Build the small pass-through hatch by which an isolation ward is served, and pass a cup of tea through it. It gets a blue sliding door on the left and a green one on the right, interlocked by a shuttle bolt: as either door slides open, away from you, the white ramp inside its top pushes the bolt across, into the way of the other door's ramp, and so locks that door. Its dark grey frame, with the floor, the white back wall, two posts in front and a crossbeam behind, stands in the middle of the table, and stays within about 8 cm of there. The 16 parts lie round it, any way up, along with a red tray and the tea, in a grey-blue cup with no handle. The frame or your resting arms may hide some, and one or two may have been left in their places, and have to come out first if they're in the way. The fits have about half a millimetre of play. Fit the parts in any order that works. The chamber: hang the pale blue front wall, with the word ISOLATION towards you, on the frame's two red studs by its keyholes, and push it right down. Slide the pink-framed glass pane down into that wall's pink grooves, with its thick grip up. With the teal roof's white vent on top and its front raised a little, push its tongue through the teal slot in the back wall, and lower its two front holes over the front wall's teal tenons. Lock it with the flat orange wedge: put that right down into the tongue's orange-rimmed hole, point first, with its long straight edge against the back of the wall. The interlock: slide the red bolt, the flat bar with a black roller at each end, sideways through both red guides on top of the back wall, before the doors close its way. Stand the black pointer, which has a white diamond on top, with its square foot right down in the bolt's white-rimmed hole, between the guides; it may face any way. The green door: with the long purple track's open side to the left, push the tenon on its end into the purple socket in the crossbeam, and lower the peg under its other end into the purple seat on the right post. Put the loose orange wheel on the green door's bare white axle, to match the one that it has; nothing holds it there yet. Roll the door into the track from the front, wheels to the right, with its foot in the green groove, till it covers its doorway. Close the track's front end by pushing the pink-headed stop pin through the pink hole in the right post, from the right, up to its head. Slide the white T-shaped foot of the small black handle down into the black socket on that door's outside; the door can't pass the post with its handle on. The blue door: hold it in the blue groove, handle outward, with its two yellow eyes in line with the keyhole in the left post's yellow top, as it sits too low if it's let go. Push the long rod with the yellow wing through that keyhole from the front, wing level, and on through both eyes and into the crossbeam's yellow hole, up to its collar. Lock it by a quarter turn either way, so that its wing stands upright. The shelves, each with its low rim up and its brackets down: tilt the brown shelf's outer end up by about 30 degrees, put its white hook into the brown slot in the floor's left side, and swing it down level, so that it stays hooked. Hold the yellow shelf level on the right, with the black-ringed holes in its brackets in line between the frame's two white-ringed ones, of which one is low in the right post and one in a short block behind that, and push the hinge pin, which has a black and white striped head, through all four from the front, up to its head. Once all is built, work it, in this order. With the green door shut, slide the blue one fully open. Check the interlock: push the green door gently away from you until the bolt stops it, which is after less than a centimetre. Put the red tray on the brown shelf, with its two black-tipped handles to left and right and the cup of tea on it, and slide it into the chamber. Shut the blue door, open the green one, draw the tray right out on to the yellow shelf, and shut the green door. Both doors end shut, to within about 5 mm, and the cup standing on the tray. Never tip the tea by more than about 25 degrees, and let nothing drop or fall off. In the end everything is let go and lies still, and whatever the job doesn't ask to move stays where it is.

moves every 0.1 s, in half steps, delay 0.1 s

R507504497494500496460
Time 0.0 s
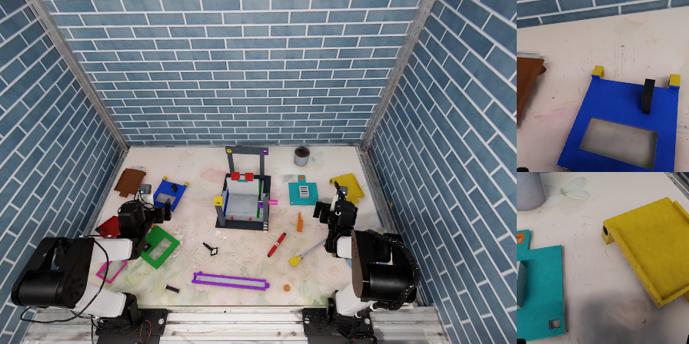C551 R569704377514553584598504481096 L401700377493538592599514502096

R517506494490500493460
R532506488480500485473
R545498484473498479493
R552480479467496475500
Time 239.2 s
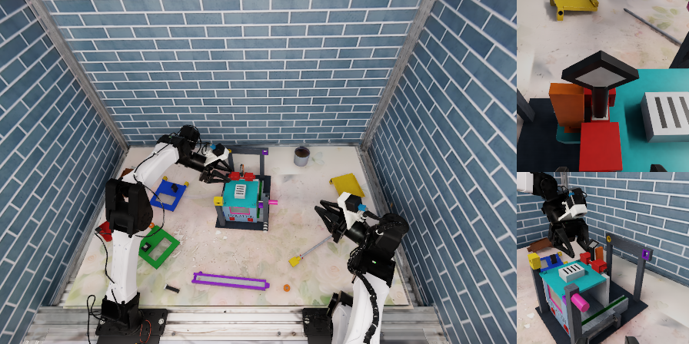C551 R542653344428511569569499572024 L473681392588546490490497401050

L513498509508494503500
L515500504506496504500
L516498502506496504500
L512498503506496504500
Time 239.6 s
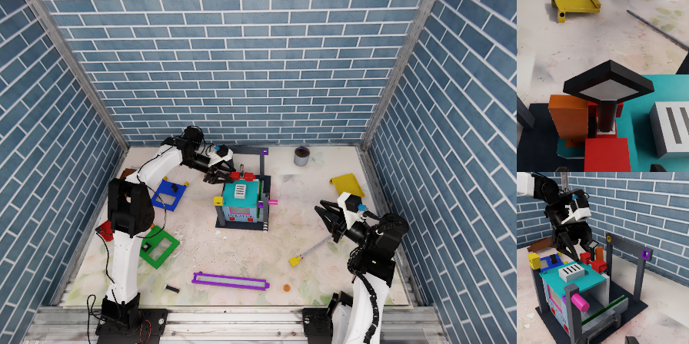C551 R542653344428511569569499572024 L476682392589546491491498400050

L509500505506494504500
L507500506506494504500
L509500505506494504500
L506494504507496506500
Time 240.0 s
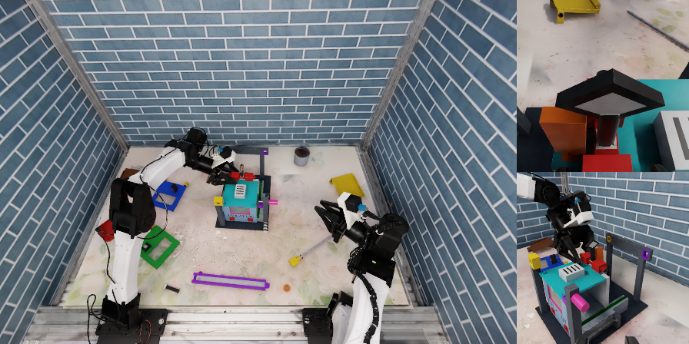C551 R542653344428511569569499572024 L478684392589545491491497400050

L502490504507496506500
L498490505507496506500
L494488507509496505500
L494488507508496503500
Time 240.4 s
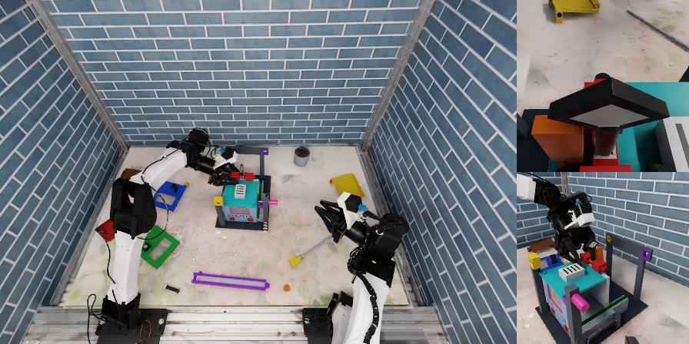C551 R542653344428511569569499572024 L479684392588546491491497400050

L494488507506496504500
L495488504506496504500
L495486502505496502500
L496486502
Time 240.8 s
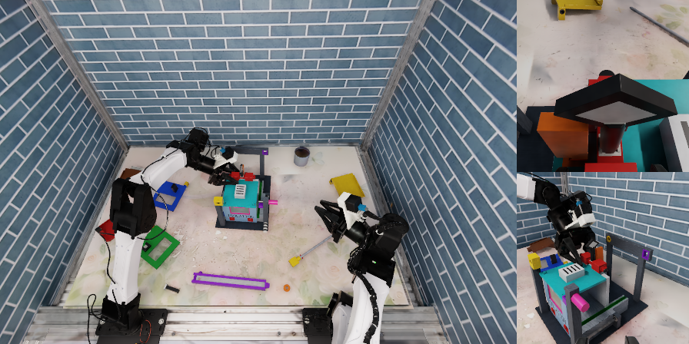C551 R542653344428511569569499572024 L479684393588547493492499400050

L498492501
hold
L500510500
L499508498
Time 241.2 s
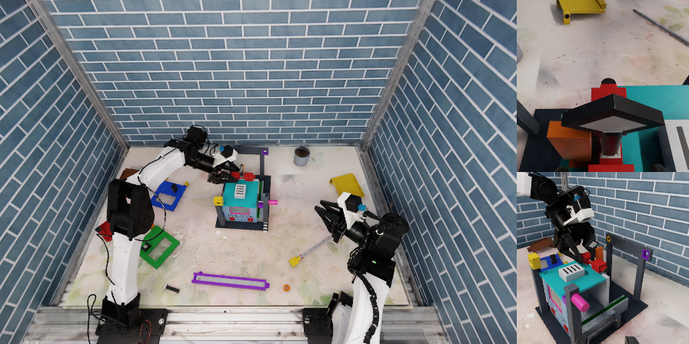C551 R542653344428511569569499572024 L479682393588547494493501400050

L500506500
L500504500
L500504500
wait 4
L500504500500500500460
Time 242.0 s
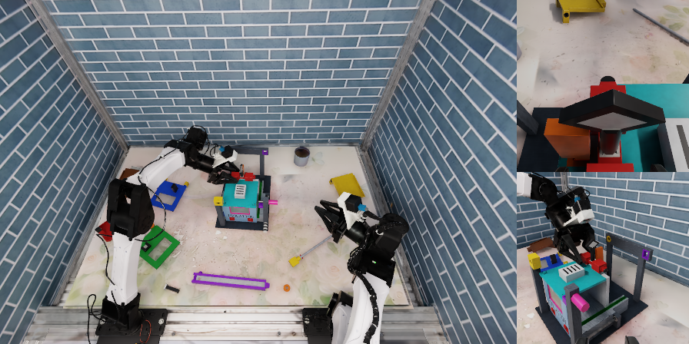C551 R542653344428511569569499572024 L479682393588547494493500400050

L500504500500500500460
L500502500498500501469
L500502500498500501475
L500502500500500500475
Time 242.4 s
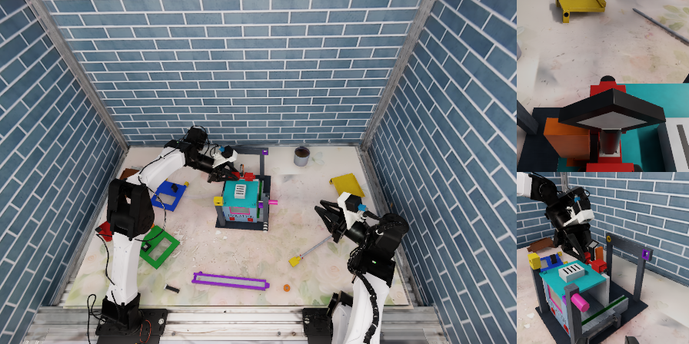C551 R542653344428511569569499572024 L479682393588547494493500400025

L500502500500500500475
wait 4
R497494519496498495516
R497488537491496491516
R490484561486492480509
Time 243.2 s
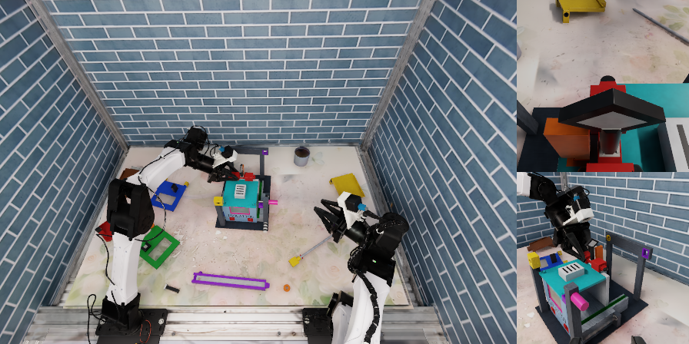C551 R542653347427515567568501573039 L479682393588547494493500400025

R485488575484490470500
R480506568480486461500
R478524558478486457500
R475532533479480454500
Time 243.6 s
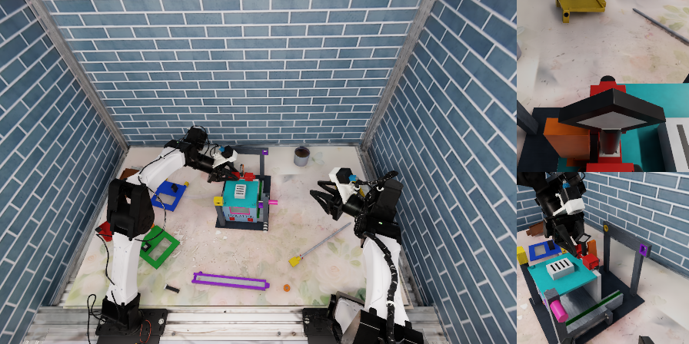C551 R540651360426531560563498578039 L479682393588547494493500400025

R473538519478476455500
R474538505478470457500
R472536495477466460500
R470534483479462463500
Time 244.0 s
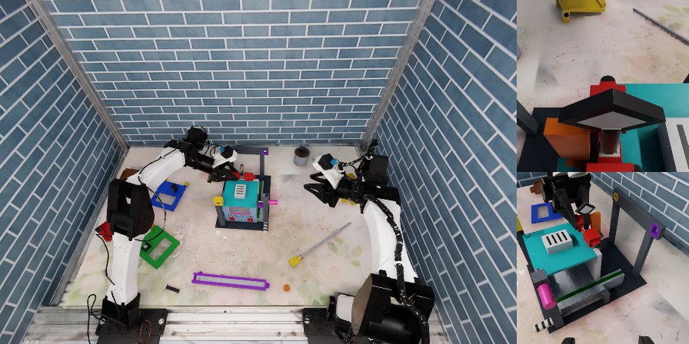C551 R535655366428554544549494587039 L479682393588547494493500400025

R471532474480460465500
R470532468481458467500
R468530464480456470500
R466532463480458476500
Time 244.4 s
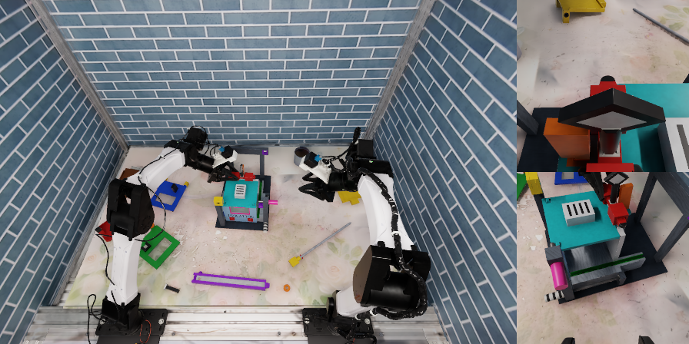C551 R531659365431567528532493594039 L479682393588547494493500400025

R466530463483462481500
R469528466484470485500
R477516473489478490500
R482512480491484495500
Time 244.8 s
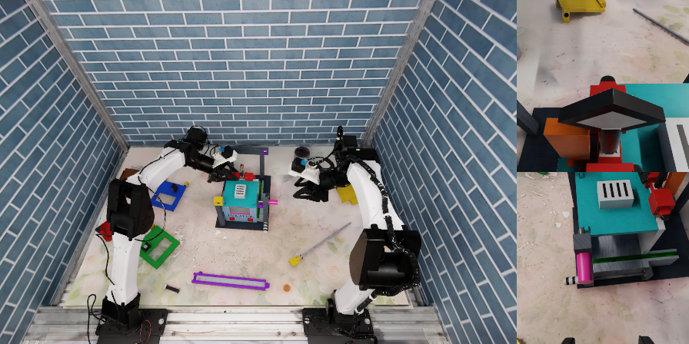C551 R526664362435574513516497599039 L479682393588547494493500400025

R484508485492488497500
R482510489493490499500
R478510490493492499500
R479510492496492500500
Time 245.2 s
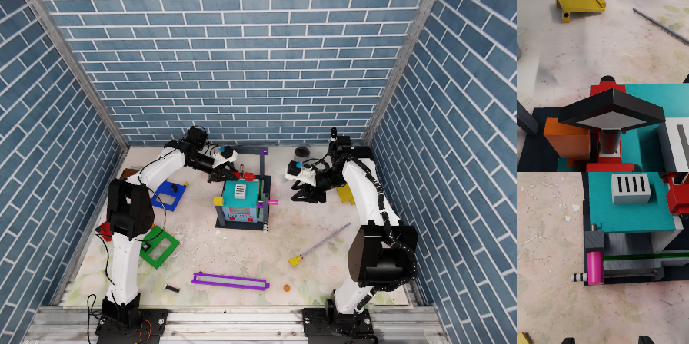C551 R525665361436576509512499599039 L479682393588547494493500400025

R481508493496494500500
R487508495494496501500
R490508493494496501500
R491506495495498502500
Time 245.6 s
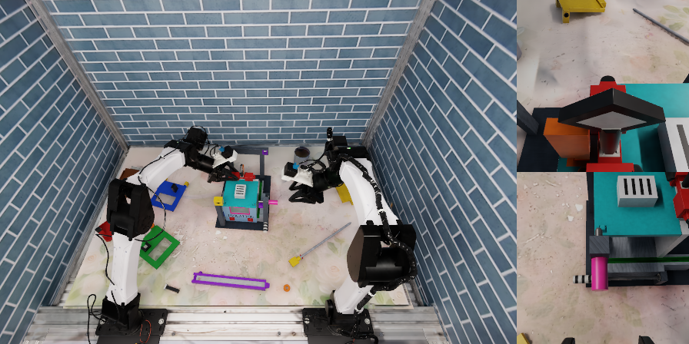C551 R524666361436577508510498599039 L479682393588547494493500400025

R490504493495498502500
R490504493495498502500
R492504493495498502500
R495502494495498502500
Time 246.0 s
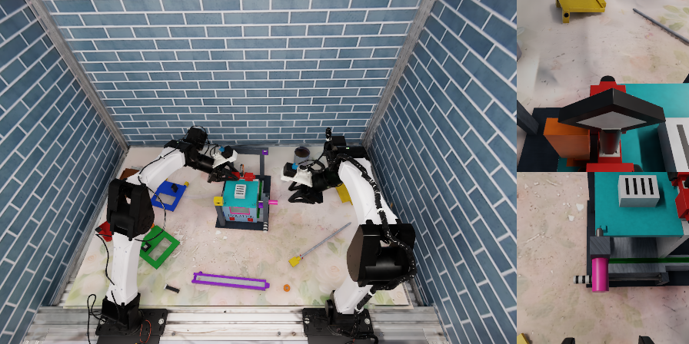C551 R523666361436577507509498600039 L479682393588547494493500400025

R498502495
R498500495
R497496497
R497496497
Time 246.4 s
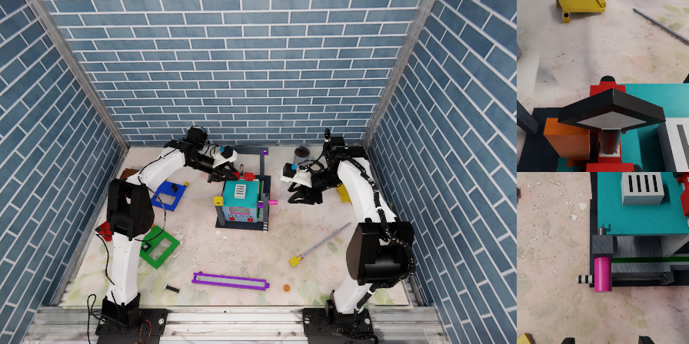C551 R523667360436577505509501600039 L479682393588547494493500400025

R497496499
R498496501
R498496501
hold
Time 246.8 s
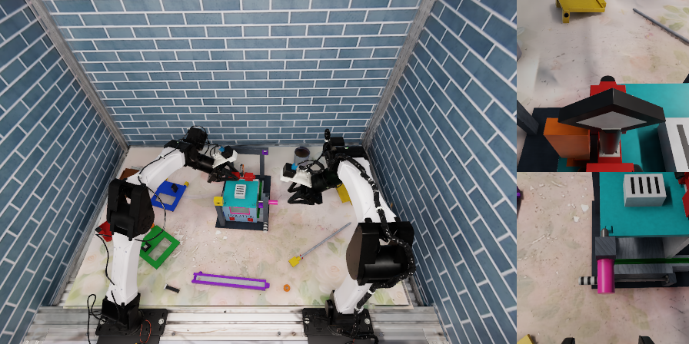C551 R523667360436576505509501600039 L479682393588547494493501400025

hold
R490508502
R480518505
R468532506
R466540507
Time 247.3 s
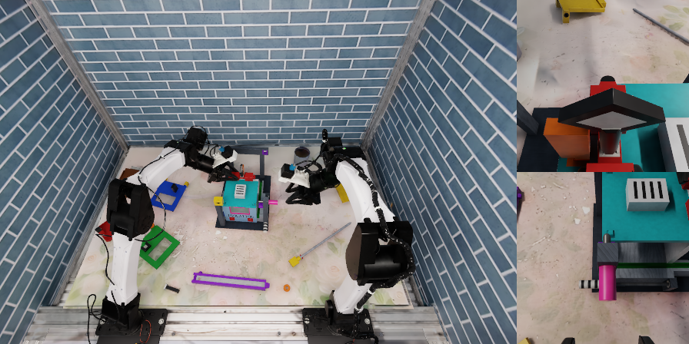C551 R519670359435576503506502600039 L479682393588547494493501400025

R469536510
R482522515504506498500
R487518515505508498500
R489518514504508498500
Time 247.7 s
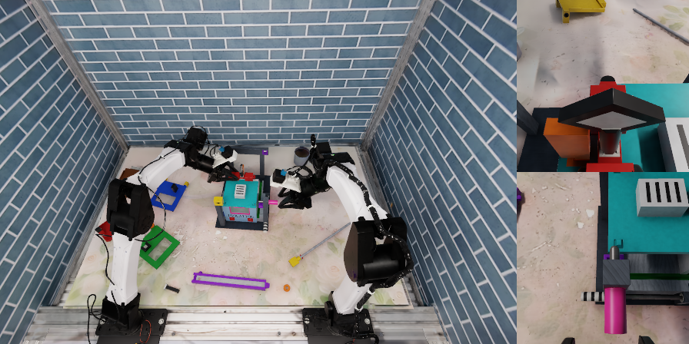C551 R515673360435576503506502600039 L479682393588547494493501400025

R488520508503506497500
R491516509503506497500
R493512510505506496500
R495514509503506497500
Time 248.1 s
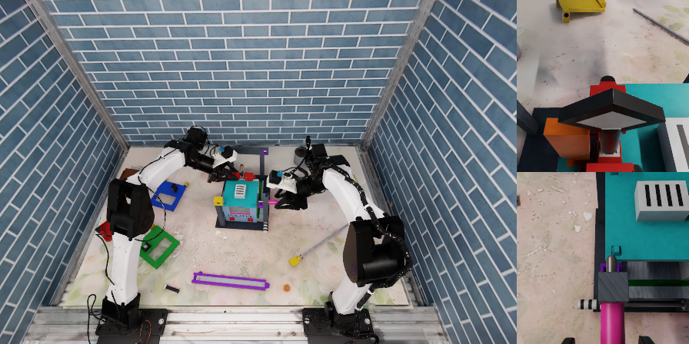C551 R512675360434575503507502600039 L479682393588547494493501400025

R494516507505506496500
R494518507503504497500
R499514507505504496500
R504508509505506496500
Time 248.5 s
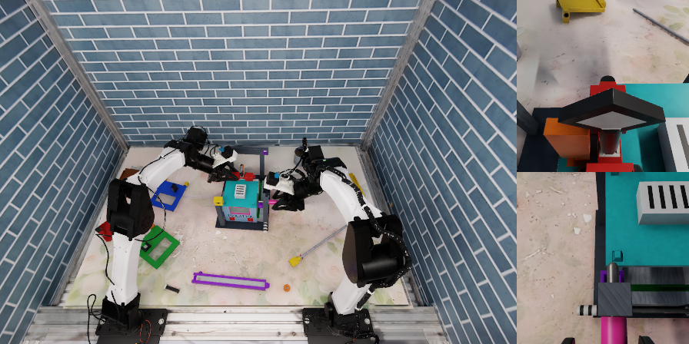C551 R510677360434575503507502600039 L479682393588547494493501400025

R505508506502506495500
R506508504502506495500
R506506504502504495500
R506506504502504495500
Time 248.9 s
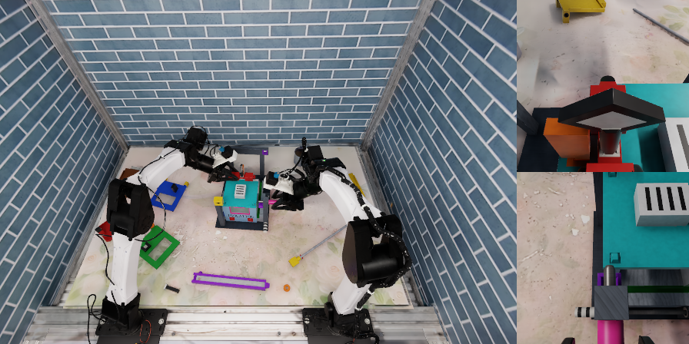C551 R510678361434575504508502600039 L479682393588547494493501400025

R506504504502504495500
R505502502
hold
R502496499
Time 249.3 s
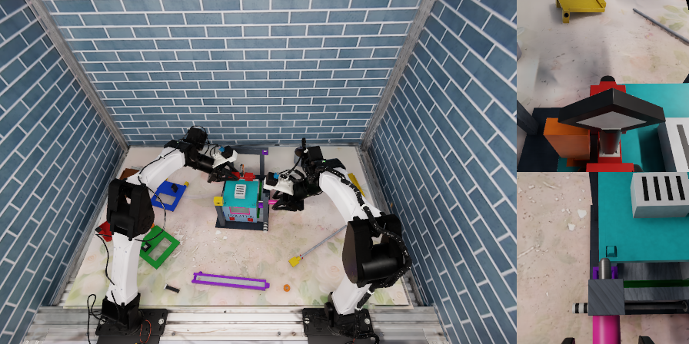C551 R511679361436577504509502600039 L479682393588547494493501400025

R500494500
R499494498
R499494498
hold
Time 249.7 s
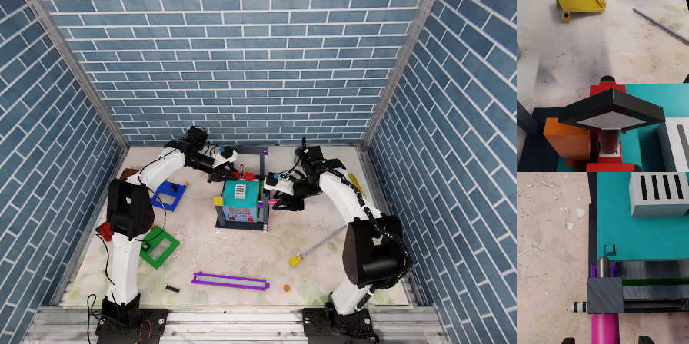C551 R511678361436577505509501600039 L479682393588547494493501400025

hold
hold
R500500500501500502460
R500500500501498502460
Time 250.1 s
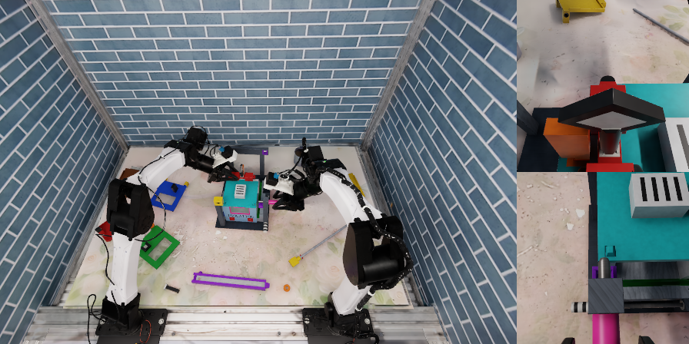C551 R511678361436577505509501600017 L479682393588547494493501400025

R500500500501500502483
R500500500501498502486
R500500500500500500486
R500500500500500500486
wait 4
R500500500500500500508
hold
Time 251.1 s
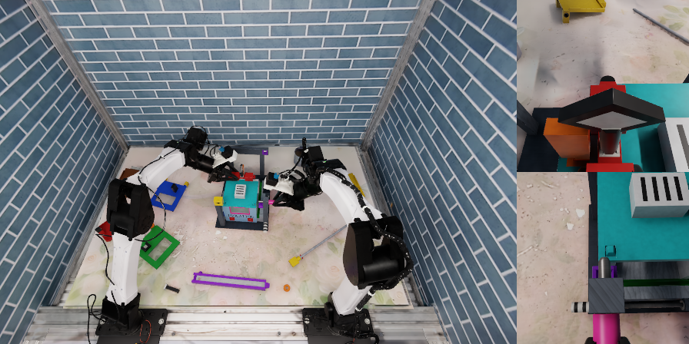C551 R511678361436577505509501600014 L479682393588547494493501400025

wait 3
R509500500
R520500500
R527500497
R533500496
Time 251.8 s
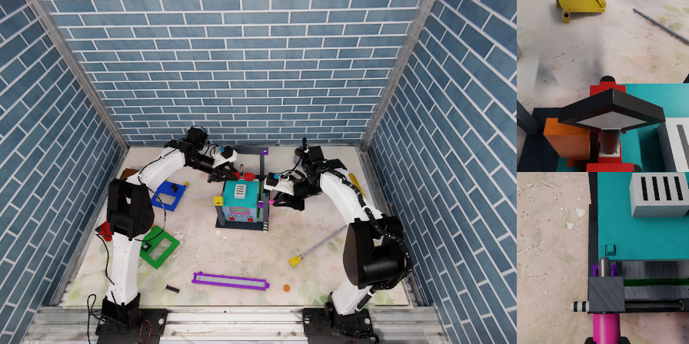C551 R512678361436577506509500600014 L479682393588547494493501400025

R535500495
R535500495
R535498495
R533498496
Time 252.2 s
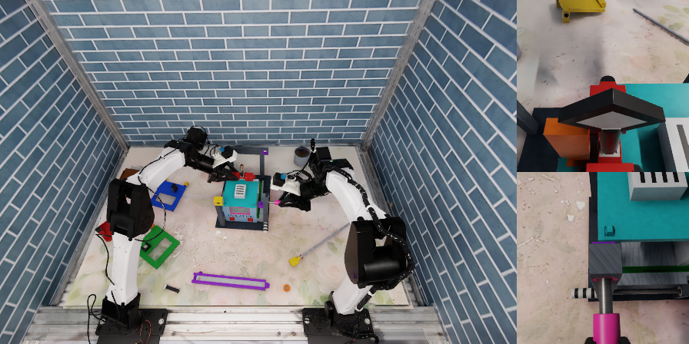C551 R517678361436577506510501600014 L479682393588547494493501400025

R524498496
R521498497
R518498496
R521498497
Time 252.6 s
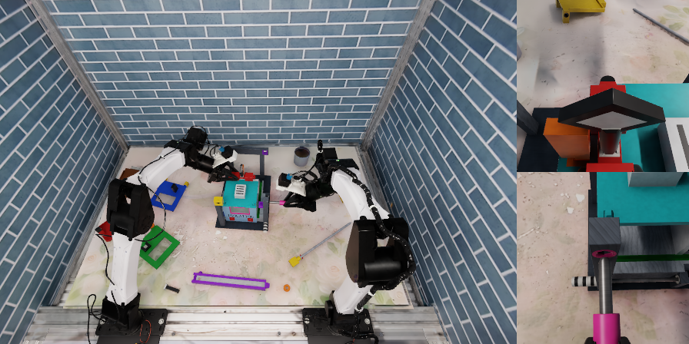C551 R521678360436577506510500600014 L479682393588547494493501400025

R521498497
R521496497
R519496498
R513496499
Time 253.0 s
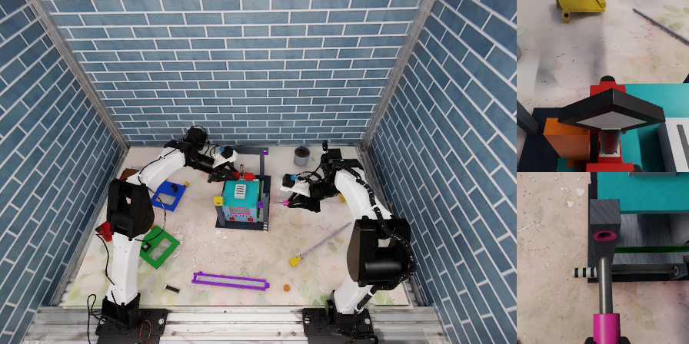C551 R524679360436577506510500600014 L479682393588547494493501400025

R506496499
R503496501
R503496501
R503496501
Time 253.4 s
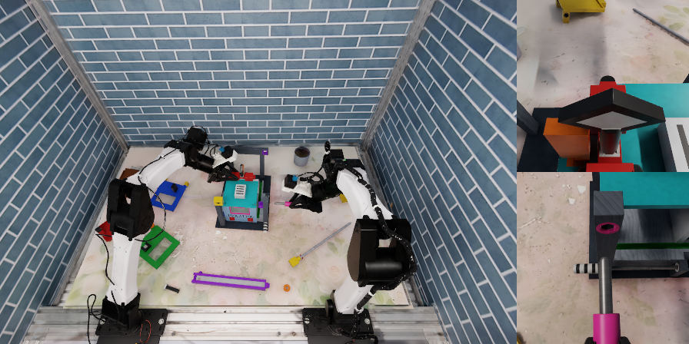C551 R525679360437577506509500600014 L479682393588547494493501400025

R501496502
R502496504
R500496504
hold
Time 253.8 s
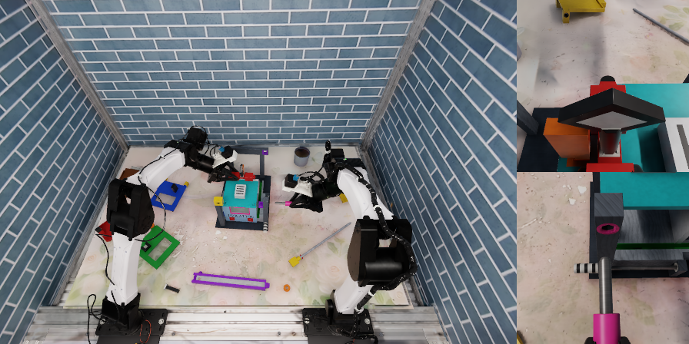C551 R525677360436577506509499600014 L479682393588547494493501400025

R498504501
R500504500
hold
hold
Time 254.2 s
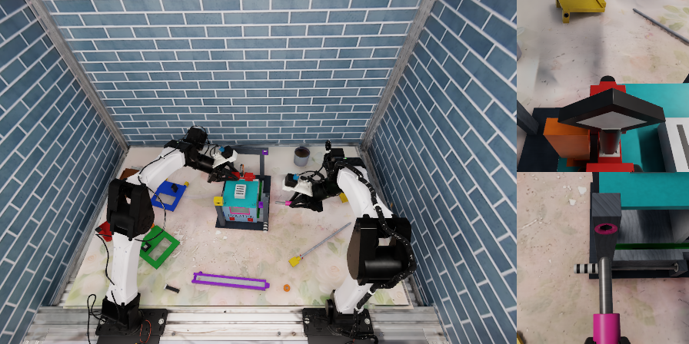C551 R525678360436577505509501600014 L479682393588547494493501400025

hold
hold
R500500500500500500490 L500500500500500500514
L500500500498500501514
L500500500498500501513
